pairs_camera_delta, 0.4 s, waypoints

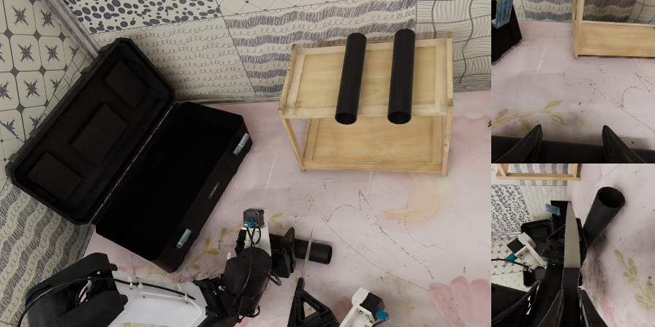R 101 242 783, -32 -57 75, 36 66 66, 18. L 64 143 909, 39 -54 75, 90 3 -44, 61. Camera 866, -30 -53 -79

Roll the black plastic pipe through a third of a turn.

R: position x=+8 y=-8 z=+8 rotation rx=-1.0 ry=+0.5 rz=-0.5 grip=-18 | L: position x=+22 y=+5 z=+52 rotation rx=-4.5 ry=-1.6 rz=+8.1 grip=-1
